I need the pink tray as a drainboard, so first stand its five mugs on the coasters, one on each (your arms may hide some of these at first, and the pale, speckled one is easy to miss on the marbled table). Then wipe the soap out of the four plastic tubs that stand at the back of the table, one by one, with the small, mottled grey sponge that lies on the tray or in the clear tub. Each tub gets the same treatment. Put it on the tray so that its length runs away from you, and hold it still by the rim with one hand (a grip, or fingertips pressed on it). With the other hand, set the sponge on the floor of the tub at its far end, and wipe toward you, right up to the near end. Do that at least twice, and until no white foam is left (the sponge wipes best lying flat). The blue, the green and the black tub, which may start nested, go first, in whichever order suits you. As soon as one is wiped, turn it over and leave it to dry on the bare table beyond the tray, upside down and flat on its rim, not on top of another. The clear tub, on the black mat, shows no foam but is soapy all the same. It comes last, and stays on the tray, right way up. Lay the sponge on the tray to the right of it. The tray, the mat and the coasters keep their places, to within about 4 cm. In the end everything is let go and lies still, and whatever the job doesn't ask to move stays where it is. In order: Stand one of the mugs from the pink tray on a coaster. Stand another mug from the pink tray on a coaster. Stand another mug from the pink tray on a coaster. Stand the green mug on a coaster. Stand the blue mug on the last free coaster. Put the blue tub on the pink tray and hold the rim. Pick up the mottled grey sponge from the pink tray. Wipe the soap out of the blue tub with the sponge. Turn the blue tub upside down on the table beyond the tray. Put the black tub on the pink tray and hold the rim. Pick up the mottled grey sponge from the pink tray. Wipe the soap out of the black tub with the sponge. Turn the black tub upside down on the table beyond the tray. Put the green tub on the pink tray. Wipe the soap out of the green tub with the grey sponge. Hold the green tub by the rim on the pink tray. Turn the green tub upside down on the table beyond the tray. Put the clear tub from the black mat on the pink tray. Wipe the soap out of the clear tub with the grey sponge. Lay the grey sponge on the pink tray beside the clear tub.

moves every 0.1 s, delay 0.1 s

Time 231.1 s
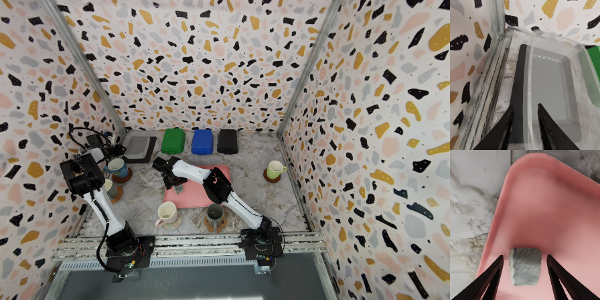C550 R443721366492598517588499547068 L349708418506568573596476515035

R499498500 L500497500
R499498500 L500497500
R499498500 L500497500
L500497500
L500497500
L500497500
L500498500
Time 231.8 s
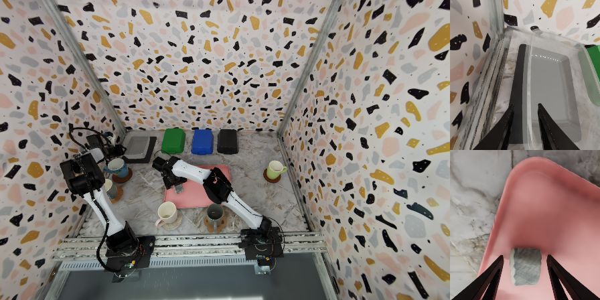C550 R443720366492598517589499546068 L349708418506568573596476515035

L500498500
L500498500
L500498500
L500498500
L500498500
L500498500
hold
L500498500
R500500500500500500466 L500498500500500500465
R500500500500500500466 L500498500500500500465
R500500500499500500482 L500498500500500500486
L498499500
R501502499 L498499499
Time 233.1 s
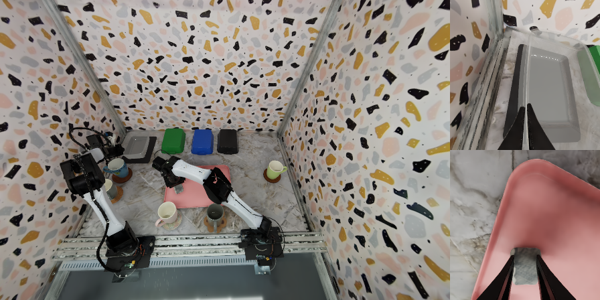C550 R443720366491598518589499546035 L350708418507568573596475514005

R501503499 L498499500
R501492499 L499494500
R502482499 L498488501
R512467500500502500500 L498476504
R523457500500503500500 L498464506
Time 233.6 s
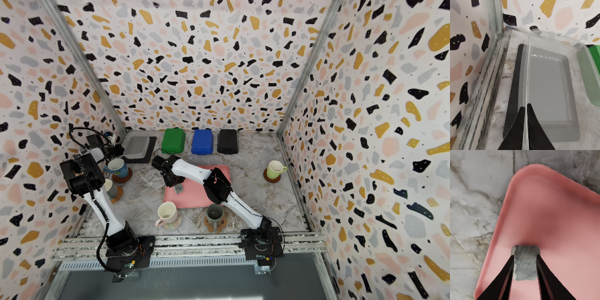C550 R442717366492598517589499546035 L350708417507568573596475514005

R546459502499507500500 L497454509
R560454504501510502500 L498449509
R567453508503512505500 L499456507
R562457512505513508500 L500463504
R559465512506512509500 L500474502
